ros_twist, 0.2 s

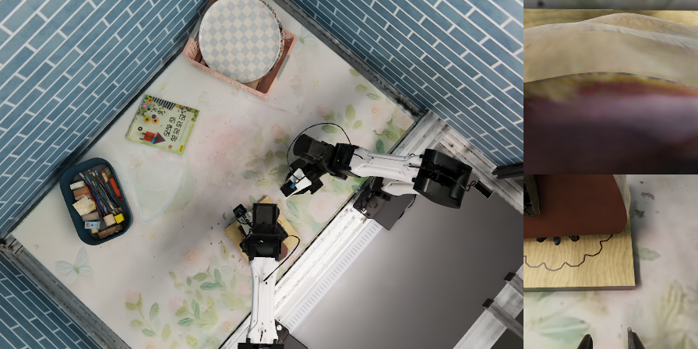R 221 -125 72, 20 73 -65, 97 -26 -1, 24. L 195 31 85, 1 -1 -100, -24 -97 0, 74. Camera 239 -26 1283, 6 -7 -100, -80 -60 0

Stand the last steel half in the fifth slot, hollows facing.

right_twist: {linear: {x: 0.000, y: 0.000, z: 0.000}, angular: {x: 0.00, y: 0.00, z: 0.00}}
right_gripper: {position: 0.023}
left_twist: {linear: {x: 0.000, y: 0.000, z: 0.003}, angular: {x: -0.01, y: -0.01, z: 0.00}}
left_gripper: {position: 0.034}
